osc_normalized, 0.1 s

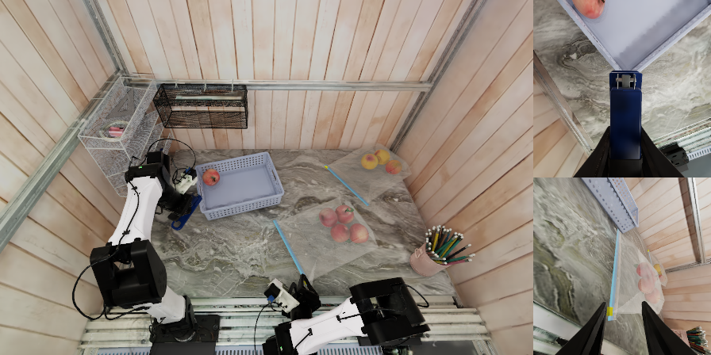R 104 -39 99, 93 -7 -36, 27 -55 79, 46. L 321 333 184, 22 -12 -97, -41 -91 2, 32. Camera -117 72 882, 63 -2 -77, -2 -100 1

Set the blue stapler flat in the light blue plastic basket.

[0.001, -0.011, 0.045, 0.035, 0.014, 0.026, -0.27, 0.046, -0.041, -0.003, -0.004, -0.003, -0.006, 0.54]
